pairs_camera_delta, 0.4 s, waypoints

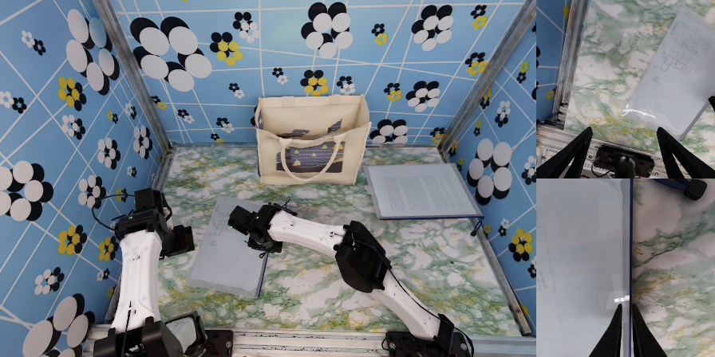R 0 213 942, 8 37 93, 98 16 -14, 12. L -260 193 800, -3 40 91, 96 -24 13, 83. Camera 893, -4 -61 -79

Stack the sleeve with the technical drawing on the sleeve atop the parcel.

R: position x=+4 y=+11 z=+4 rotation rx=-2.2 ry=+0.5 rz=-0.5 grip=-12 | L: position x=+0 y=+0 z=+0 grip=+1
